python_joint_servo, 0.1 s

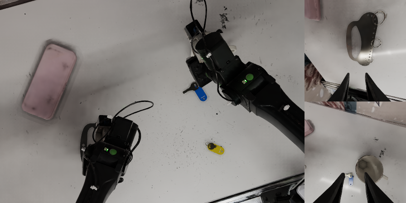R joints 24 99 78 -34 5 6, 415 -134 158, 54 15 -83, 28 -96 1, 46. L joints -35 96 62 -62 -16 -19, 237 188 74, 8 30 -95, -29 -91 -31, 35. Camera 189 55 1197, 14 -4 -99, -29 -96 0
right.servo_j([0.417, 1.729, 1.359, -0.599, 0.091, 0.102])
right.gripper.move(0.046)
left.servo_j([-0.619, 1.671, 1.076, -1.074, -0.285, -0.331])
left.gripper.move(0.035)

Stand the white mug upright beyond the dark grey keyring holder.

left.servo_j([-0.619, 1.675, 1.072, -1.063, -0.284, -0.326])
left.gripper.move(0.034)
